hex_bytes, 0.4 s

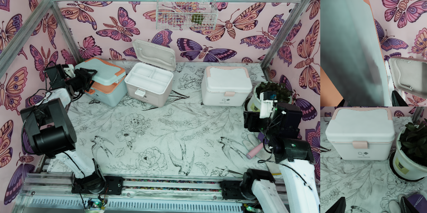R 363 630 391, 3 57 82, 100 0 -3, 70. L -316 652 619, 45 38 81, 41 -89 20, 45. Camera 842, -1 83 56, 100 1 0

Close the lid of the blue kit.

80080080080080080047C71E62B7D67997F576E8B3
